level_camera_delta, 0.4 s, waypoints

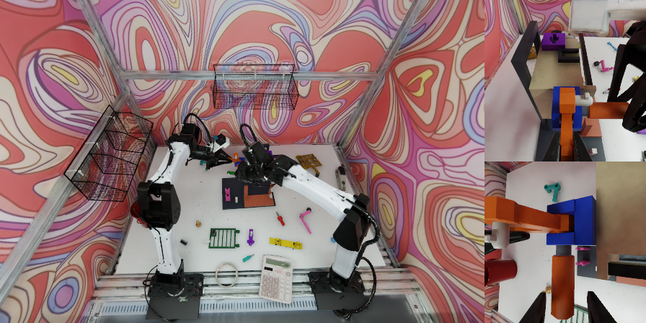R -1 654 474, -47 76 45, 86 50 7, 36. L -52 636 538, 90 43 7, 8 -1 -100, 10. Camera 890, 1 77 64, 100 -1 0

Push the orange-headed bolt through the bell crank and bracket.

R511480489501500501501 L499507500500500490490
